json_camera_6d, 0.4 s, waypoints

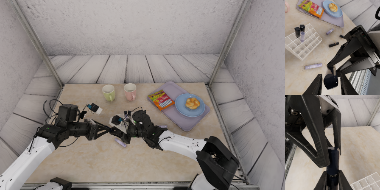R -141 173 758, -92 9 38, 18 -77 61, 19. L -176 159 739, 78 12 61, 59 20 -78, 29. Camera 884, 0 -66 -75
{"right": {"position": [-0.141, 0.173, 0.758], "rotation": [-0.351, -0.627, -0.696, 0.176, -0.774, 0.608], "gripper": 0.019}, "left": {"position": [-0.176, 0.159, 0.739], "rotation": [0.219, -0.972, -0.082, 0.587, 0.198, -0.785], "gripper": 0.029}}

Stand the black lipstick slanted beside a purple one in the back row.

{"right": {"position": [-0.141, 0.175, 0.758], "rotation": [-0.352, -0.628, -0.693, 0.168, -0.771, 0.614], "gripper": 0.006}, "left": {"position": [-0.176, 0.156, 0.739], "rotation": [0.214, -0.972, -0.093, 0.591, 0.204, -0.781], "gripper": 0.018}}
